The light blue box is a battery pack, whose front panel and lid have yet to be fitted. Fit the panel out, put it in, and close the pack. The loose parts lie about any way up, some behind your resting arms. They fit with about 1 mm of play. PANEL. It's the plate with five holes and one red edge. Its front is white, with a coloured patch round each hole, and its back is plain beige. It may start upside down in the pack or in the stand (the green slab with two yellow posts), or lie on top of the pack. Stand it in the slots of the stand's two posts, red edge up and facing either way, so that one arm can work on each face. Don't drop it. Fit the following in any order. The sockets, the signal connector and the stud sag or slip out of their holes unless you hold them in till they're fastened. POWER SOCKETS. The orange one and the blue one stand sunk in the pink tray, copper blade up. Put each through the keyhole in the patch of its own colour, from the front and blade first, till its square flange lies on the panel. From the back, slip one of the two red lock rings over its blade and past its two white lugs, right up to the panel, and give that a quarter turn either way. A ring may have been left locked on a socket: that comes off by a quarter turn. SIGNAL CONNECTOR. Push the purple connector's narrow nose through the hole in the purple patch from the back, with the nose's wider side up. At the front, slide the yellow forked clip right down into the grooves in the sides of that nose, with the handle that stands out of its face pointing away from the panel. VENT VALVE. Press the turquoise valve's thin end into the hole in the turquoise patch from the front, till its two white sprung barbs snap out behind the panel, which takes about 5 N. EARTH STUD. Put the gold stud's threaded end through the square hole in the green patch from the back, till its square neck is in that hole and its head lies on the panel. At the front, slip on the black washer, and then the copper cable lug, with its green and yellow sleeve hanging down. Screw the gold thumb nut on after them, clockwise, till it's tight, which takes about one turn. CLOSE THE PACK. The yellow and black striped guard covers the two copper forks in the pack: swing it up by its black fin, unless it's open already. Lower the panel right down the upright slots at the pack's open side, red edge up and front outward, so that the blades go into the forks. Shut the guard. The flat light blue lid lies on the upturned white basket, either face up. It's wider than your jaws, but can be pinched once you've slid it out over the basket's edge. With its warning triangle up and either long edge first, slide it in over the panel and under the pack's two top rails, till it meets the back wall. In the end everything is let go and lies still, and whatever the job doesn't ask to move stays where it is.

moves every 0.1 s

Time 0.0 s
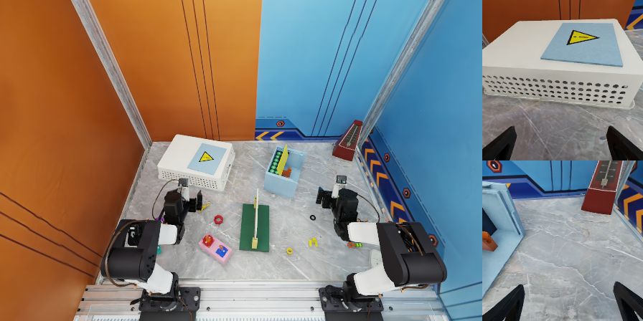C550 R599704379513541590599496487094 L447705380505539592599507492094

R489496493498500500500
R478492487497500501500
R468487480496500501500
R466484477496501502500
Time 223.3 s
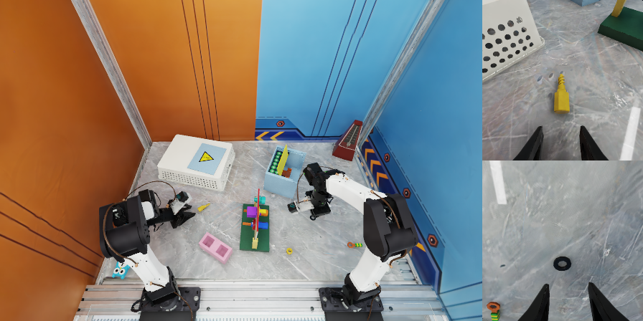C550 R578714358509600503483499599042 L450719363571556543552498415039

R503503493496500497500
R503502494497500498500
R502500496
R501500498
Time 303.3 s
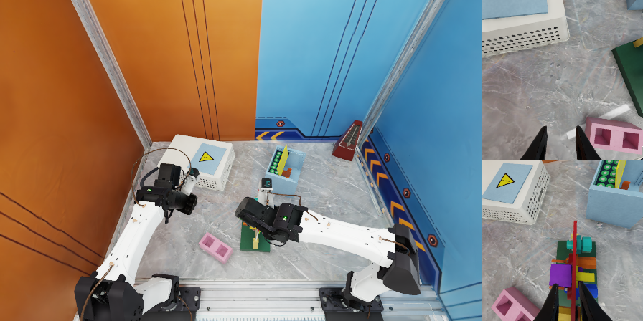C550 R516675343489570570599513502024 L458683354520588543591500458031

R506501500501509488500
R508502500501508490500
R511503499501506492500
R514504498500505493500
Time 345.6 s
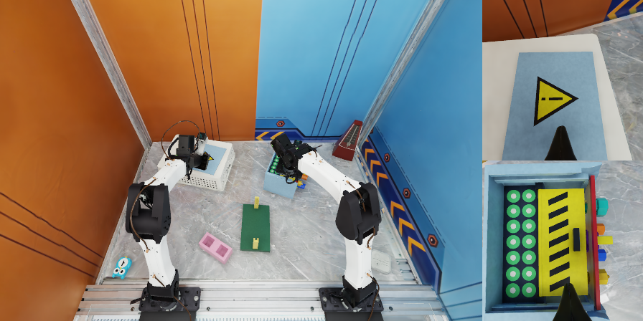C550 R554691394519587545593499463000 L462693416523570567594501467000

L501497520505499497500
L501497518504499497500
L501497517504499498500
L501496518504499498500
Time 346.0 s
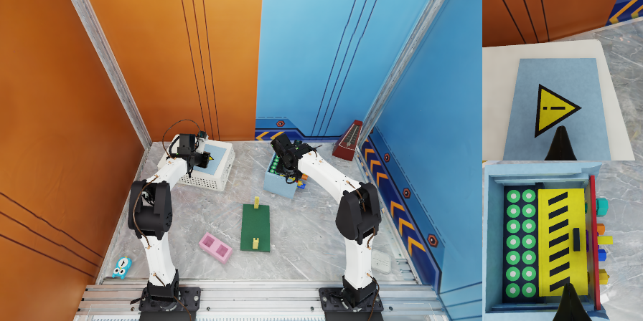C550 R554691394519587545593499463000 L462694419523569568595500468000

L501496517505499498500
L501497514504499498500
L500497511503499498500
L500496509503499498500
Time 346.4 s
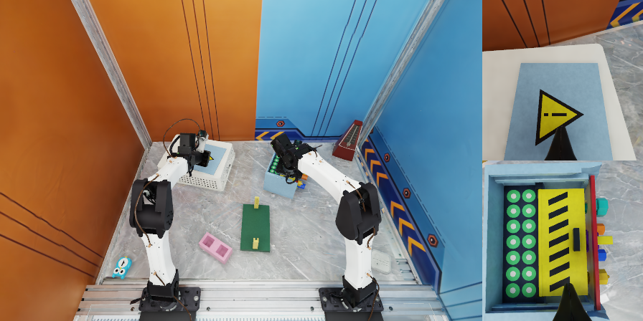C550 R554691394519587545593499463000 L462694421523568569595500468000

L500496509503499498500
L500496508503499499500
L500496508503500499500
L500497507
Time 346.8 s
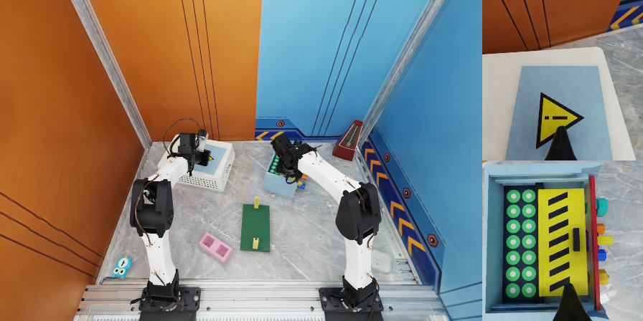C550 R554691394519587545593499463000 L462693422523568570595500468000

L500498505
L500499502
hold
hold
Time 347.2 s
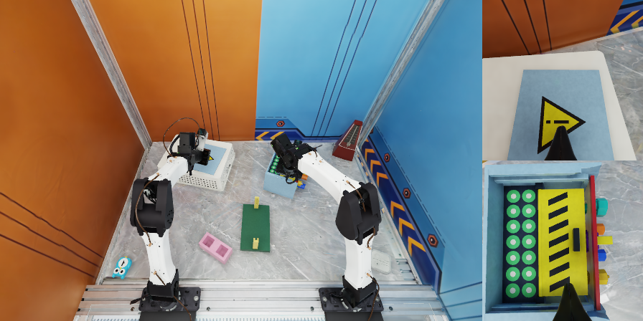C550 R554691394519587545593499463000 L462693423524566571595500468000

hold
hold
L489503506
L478505513
L466508519
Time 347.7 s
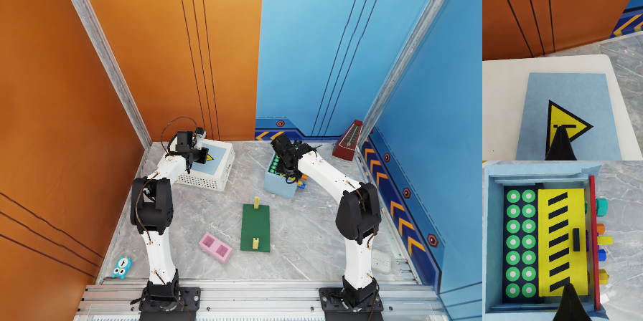C550 R554691394519587545593499463000 L460693425524565572595499469000

L462510520
L477509510
L481510508497503501500
L481511509497504501500
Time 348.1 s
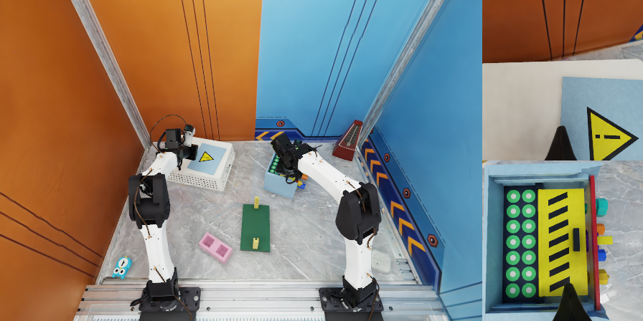C550 R554691394519587545593499463000 L447694432522565573596499472000

L485516509497504501500
L486524503497503501500
L496525496496503501500
L504521495497504501500
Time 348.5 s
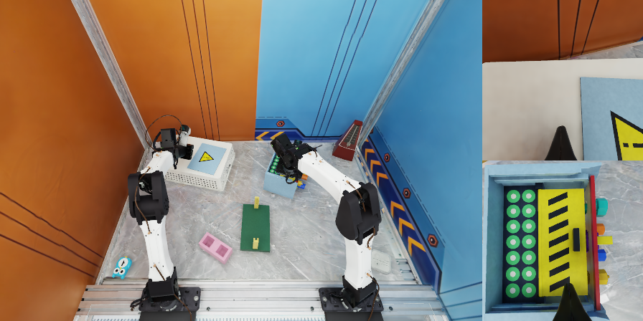C550 R554691394519587545593499463000 L441698435523565573596498472000

L506519495498504502500
L506520495498503502500
L505520494498503502500
L505518494497502501500
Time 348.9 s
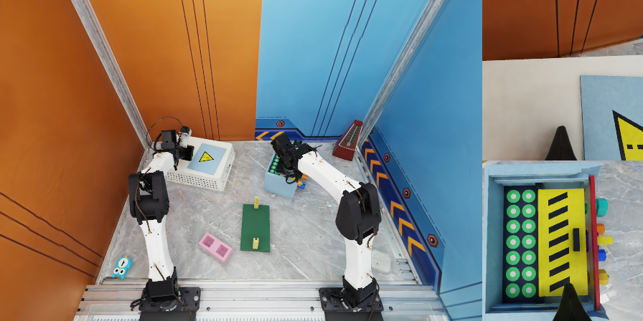C550 R554691394519587545593499463000 L442700435523565573596499471000

L505514494498502501500
L505512495498502501500
L505512495498502501500
L505512494497502501500
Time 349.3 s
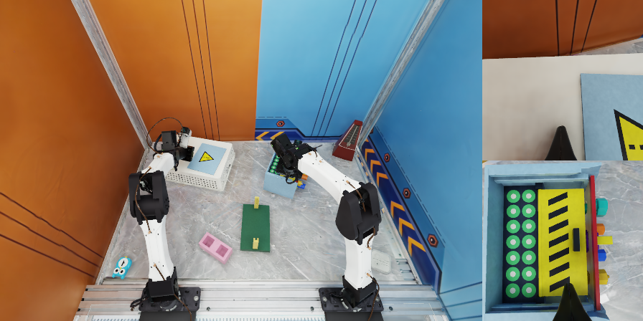C550 R554691394519587545593499463000 L442701435523564573596499471000

L511510493497502501500
L516507492
L520504492
L523503490
